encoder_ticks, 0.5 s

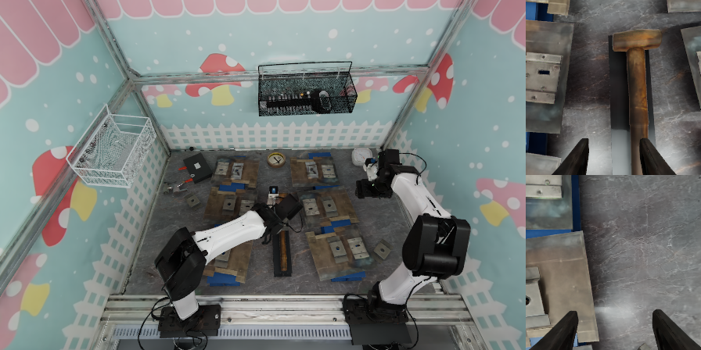R joints -9 98 78 -50 -4 -9, 387 -357 133, 35 0 -94, -1 -100 0, 67. L joints -54 103 78 -43 -24 -45, 299 13 121, 53 -3 -85, -6 -100 1, 47. Camera -94 45 906, 61 0 -80, -3 -100 -2
1945,3159,2934,1480,2003,1950,67,1430,3214,2931,1564,1774,1535,47

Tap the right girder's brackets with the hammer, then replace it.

1908,3091,2866,1517,1978,1903,67,1392,3269,2980,1555,1735,1491,46
